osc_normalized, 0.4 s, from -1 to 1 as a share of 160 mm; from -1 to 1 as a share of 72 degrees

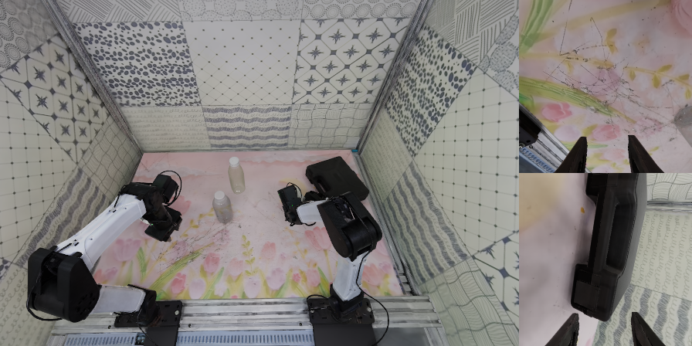R 380 -300 73, 56 -72 -41, 29 -29 91, 46. L 220 249 132, 1 -1 -100, 90 -43 1, 36. Camera -129 -58 879, 63 0 -77, -1 -100 -1

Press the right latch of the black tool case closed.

[-0.001, -0.002, 0.000, -0.002, 0.006, 0.001, -0.07, 0.000, 0.000, 0.000, 0.000, 0.000, 0.000, 0.14]
